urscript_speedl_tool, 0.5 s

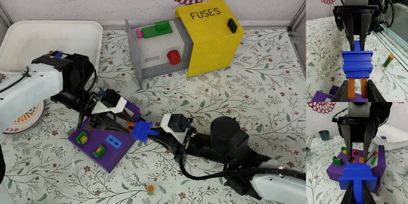R 6 560 219, -92 22 32, 33 -1 95, 12. L -68 560 245, 84 43 -32, -35 0 -94, 28. Camera 708, 0 87 49, 100 0 0

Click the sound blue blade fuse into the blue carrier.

speedl(in_tool([0.012, 0.000, 0.001, 0.00, 0.03, -0.03]), a=5) # right
rq_move(255) # right
speedl(in_tool([0.018, 0.002, 0.016, -0.01, 0.06, 0.01]), a=5) # left
rq_move(255) # left
